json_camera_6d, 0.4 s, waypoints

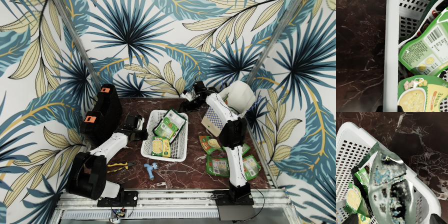R 102 -5 921, -60 42 68, 74 -4 67, 75. L -138 145 881, 36 16 92, 93 -15 -34, 11. Camera 880, 2 -62 -78
{"right": {"position": [0.102, -0.005, 0.921], "rotation": [-0.309, -0.905, 0.293, 0.740, -0.035, 0.671], "gripper": 0.075}, "left": {"position": [-0.138, 0.145, 0.881], "rotation": [-0.081, -0.976, 0.200, 0.930, -0.146, -0.337], "gripper": 0.011}}

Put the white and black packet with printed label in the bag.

{"right": {"position": [0.096, -0.007, 0.910], "rotation": [-0.313, -0.905, 0.287, 0.704, -0.019, 0.710], "gripper": 0.075}, "left": {"position": [-0.141, 0.142, 0.883], "rotation": [-0.102, -0.976, 0.191, 0.935, -0.159, -0.317], "gripper": 0.000}}
